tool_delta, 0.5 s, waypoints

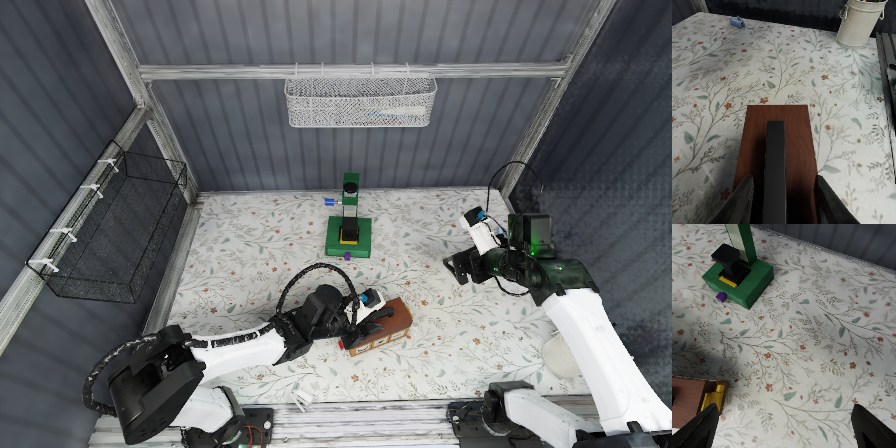R 291 635 425, -32 70 64, 90 1 44, 92. L 84 754 321, 83 48 29, 34 -1 -94, 42. Camera 880, -1 77 63, 100 1 0

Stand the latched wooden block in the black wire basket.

R500500500 L507495521502503500501
